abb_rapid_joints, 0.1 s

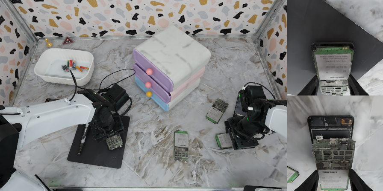R joints -2 84 42 -48 0 80, 210 -310 31, 0 1 -100, -99 -15 0, 50. L joints -37 99 56 -47 1 -61, 225 132 24, 1 -2 -100, 40 -92 2, 50. Camera 7 -5 697, 50 3 -87, 3 -100 -2
T_ROB_R: MoveAbsJ [-1.9,84.0,41.7,-48.5,-0.4,80.0], vmax, fine, tool0;
T_ROB_R: g_MoveTo 49.9;
T_ROB_L: MoveAbsJ [-37.3,99.2,56.4,-46.9,0.6,-61.2], vmax, fine, tool0;
T_ROB_L: g_MoveTo 49.9;

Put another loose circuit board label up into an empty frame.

T_ROB_R: MoveAbsJ [-2.0,84.0,42.3,-48.5,-0.3,79.9], vmax, fine, tool0;
T_ROB_R: g_MoveTo 39.3;
T_ROB_L: g_MoveTo 8.0;
